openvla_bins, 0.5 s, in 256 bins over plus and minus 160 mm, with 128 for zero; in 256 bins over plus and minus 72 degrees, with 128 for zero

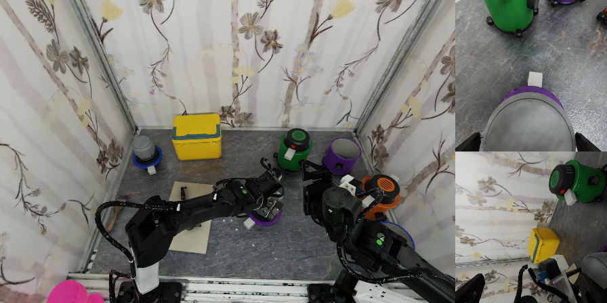R 225 74 692, -14 -56 81, 19 79 58, 98. L 132 173 866, 38 18 91, 76 50 -42, 99. Camera 920, -1 -63 -77

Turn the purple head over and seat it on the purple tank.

128 128 128 128 128 128 255 128 136 137 127 127 128 254
